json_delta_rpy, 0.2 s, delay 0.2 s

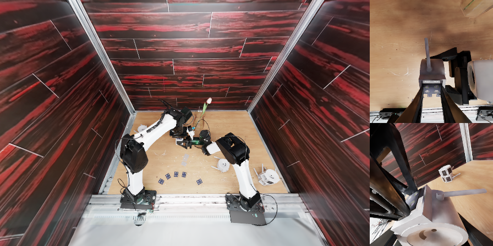R 338 91 105, 0 100 -2, 88 -1 -47, 72. L 331 88 163, 15 0 -99, -1 -100 0, 32. Camera -58 26 795, 63 4 -78, 5 -100 -1

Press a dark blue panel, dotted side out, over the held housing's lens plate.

{"right": {"grip": 0.33}, "left": {"grip": 0.23}}
